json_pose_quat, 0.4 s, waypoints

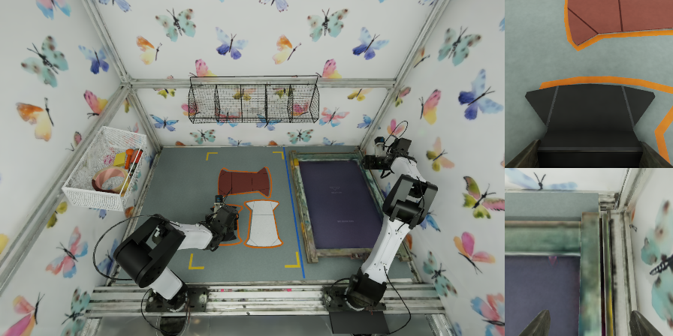R 560 -531 87, 67 1 -74, 1 -100 -1, 67. L 301 172 23, 70 4 -71, 6 -100 0, 79. Camera -112 48 870, 63 0 -78, -1 -100 0
{"right": {"position": [0.560, -0.531, 0.087], "rotation": [0.005, -0.934, -0.005, -0.358], "gripper": 0.067}, "left": {"position": [0.301, 0.172, 0.023], "rotation": [0.010, -0.925, -0.027, -0.379], "gripper": 0.079}}

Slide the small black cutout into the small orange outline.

{"right": {"rotation": [0.006, -0.933, -0.009, -0.359]}, "left": {"position": [0.296, 0.154, 0.022], "rotation": [0.006, -0.929, -0.006, -0.370], "gripper": 0.076}}
